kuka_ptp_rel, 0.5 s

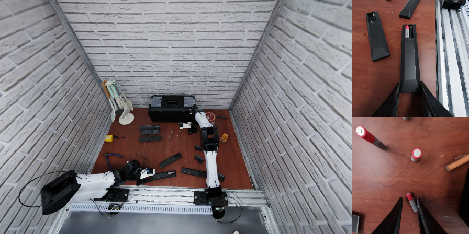R joints 9 141 122 -70 -16 -85, 473 -195 25, -2 27 -96, 100 4 -1, 29. L joints -48 65 7 10 20 22, 109 80 14, 13 -70 -70, -98 -19 0, 40. Camera -112 -102 932, 63 2 -77, 3 -100 -1

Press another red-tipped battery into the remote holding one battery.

R: PTP_REL {A1 0.00, A2 0.20, A3 -1.62, A4 1.75, A5 -0.02, A6 0.01}
R: GRIP(30.2)
L: GRIP(29.7)
